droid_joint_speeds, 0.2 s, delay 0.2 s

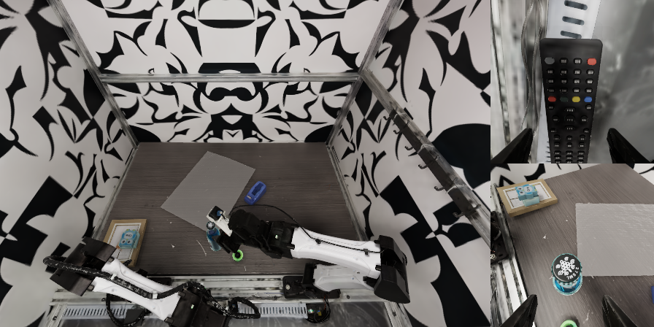R joints 69 66 49 -23 6 5, 143 18 204, 38 68 -63, 88 -48 1, 61. L joints -109 88 49 -46 -2 -28, -81 68 40, 1 -6 -100, -99 -16 0, 73. Camera -129 -56 887, 63 -2 -77, -1 -100 1

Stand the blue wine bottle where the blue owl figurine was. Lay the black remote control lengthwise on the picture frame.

[-0.02, 0.12, -0.08, 0.23, 0.00, -0.02, 0.32, -0.01, 0.02, -0.02, 0.05, 0.00, -0.01, 0.19]
